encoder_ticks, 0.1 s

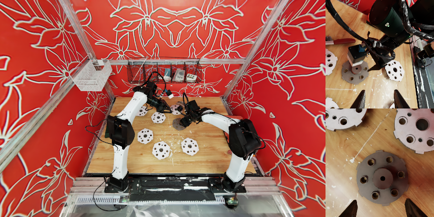R joints 25 111 78 -32 -9 -19, 405 -93 80, 33 33 -89, 71 -71 0, 66. L joints -20 124 123 -72 54 41, 393 23 238, -10 -82 -56, -91 -15 38, 36. Camera -60 64 791, 64 1 -76, 0 -100 -1
2327,3315,2940,1681,1944,1836,66,1824,3460,3447,1234,2659,2519,36

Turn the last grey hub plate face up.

2326,3321,2940,1682,1942,1835,66,1824,3460,3447,1234,2659,2519,36
